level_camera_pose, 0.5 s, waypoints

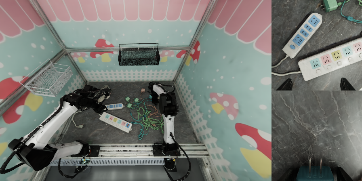R 214 780 481, 28 96 -8, -15 -3 -99, 58. L -255 595 324, 29 91 30, 72 0 -69, 65. Camera 795, 0 77 63, 100 0 0
R554695370528596492485497401058 L436649331529591530572500431065

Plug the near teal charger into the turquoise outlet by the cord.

R554694372524597497484500401000 L441649335533588534566504425063
